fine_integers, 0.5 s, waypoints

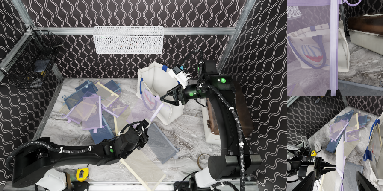R 300 -155 355, 24 82 -52, 76 -49 -42, 70. L 248 -69 176, 78 -53 -33, -61 -77 -20, 10. Camera -129 -55 885, 63 0 -78, 0 -100 0
29989,-15491,35490,-20586,-8341,-7792,6998,24752,-6909,17556,22007,-9421,16730,996

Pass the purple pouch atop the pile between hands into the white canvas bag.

29994,-15500,35490,-20587,-8340,-7795,7075,24762,-7024,19106,21547,-8882,17256,0
